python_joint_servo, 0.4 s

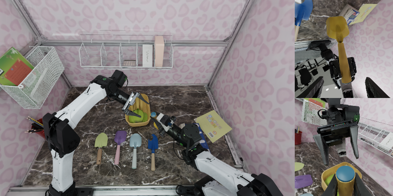R joints 26 65 20 50 -22 -18, 294 -95 257, 67 74 6, 69 -65 33, 25. L joints -28 122 120 -71 60 -74, 334 -39 257, -28 -84 -47, 68 -52 52, 68. Camera -45 -59 803, 64 -1 -77, -1 -100 0
right.servo_j([0.447, 1.141, 0.348, 0.875, -0.383, -0.314])
right.gripper.move(0.025)
left.servo_j([-0.490, 2.121, 2.102, -1.234, 1.047, -1.292])
left.gripper.move(0.068)

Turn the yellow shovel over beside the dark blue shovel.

right.servo_j([0.471, 1.231, 0.336, 1.247, -0.434, -0.367])
right.gripper.move(0.000)
left.servo_j([-0.485, 2.075, 2.084, -1.250, 1.135, -1.320])
left.gripper.move(0.069)
